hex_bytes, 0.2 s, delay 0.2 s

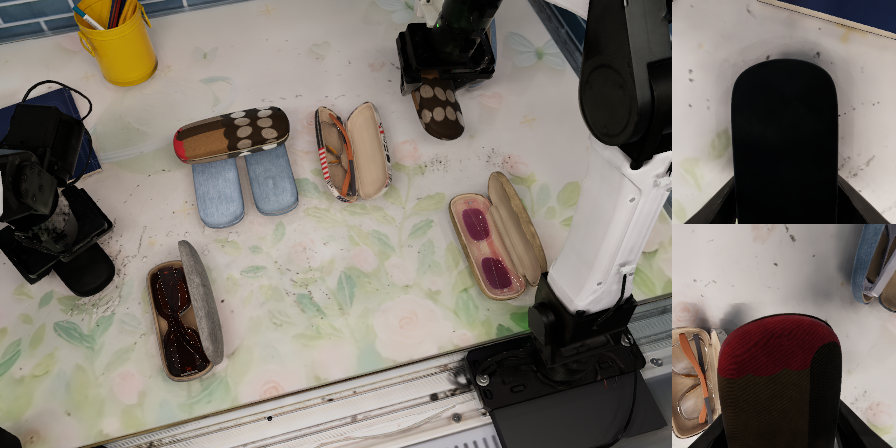R 123 589 570, -15 97 16, 98 12 18, 62. L -356 667 363, -23 94 23, 72 0 69, 62. Camera 694, -1 86 51, 100 1 0

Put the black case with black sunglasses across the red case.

8626CE7C17F680E6237DE8008008008008008007EE
